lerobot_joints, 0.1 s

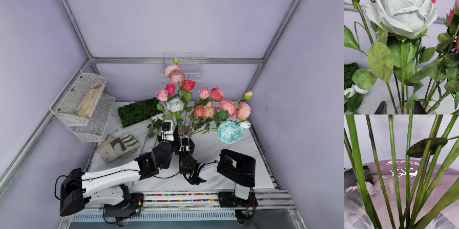R joints 66 107 37 73 66 -3, 293 -17 162, 100 0 1, 0 -100 0, 68. L joints -65 67 47 16 -50 -12, 265 42 315, 96 -26 -6, -25 -96 14, 29. Camera -119 58 888, 63 -1 -78, -1 -100 1
{"right_j1.pos": 66.3, "right_j2.pos": 107.5, "right_j3.pos": 37.2, "right_j4.pos": 73.4, "right_j5.pos": 66.2, "right_j6.pos": -3.0, "right_grip.pos": 72, "left_j1.pos": -65.2, "left_j2.pos": 67.0, "left_j3.pos": 46.6, "left_j4.pos": 15.6, "left_j5.pos": -50.3, "left_j6.pos": -11.8, "left_grip.pos": 31}

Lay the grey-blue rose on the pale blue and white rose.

{"right_j1.pos": 66.2, "right_j2.pos": 107.5, "right_j3.pos": 36.9, "right_j4.pos": 72.6, "right_j5.pos": 67.6, "right_j6.pos": -3.0, "right_grip.pos": 29, "left_j1.pos": -64.8, "left_j2.pos": 66.9, "left_j3.pos": 48.1, "left_j4.pos": 18.0, "left_j5.pos": -50.0, "left_j6.pos": -11.1, "left_grip.pos": 32}
